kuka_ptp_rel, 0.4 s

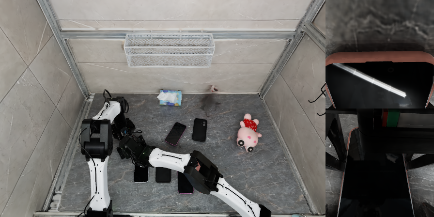R joints 63 152 123 -12 25 18, 371 255 19, 68 41 -60, 53 -85 3, 91. L joints -2 132 105 -68 3 -33, 423 287 14, -9 -6 -99, 53 -85 0, 75. Camera -108 68 899, 63 1 -77, 1 -100 0

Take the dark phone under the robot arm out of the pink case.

R: PTP_REL {A1 0.07, A2 -0.03, A3 0.14, A4 -0.14, A5 0.06, A6 0.06}
R: GRIP(91.4)
L: PTP_REL {A1 0.00, A2 -0.14, A3 -0.33, A4 0.19, A5 -0.01, A6 0.01}
L: GRIP(56.4)
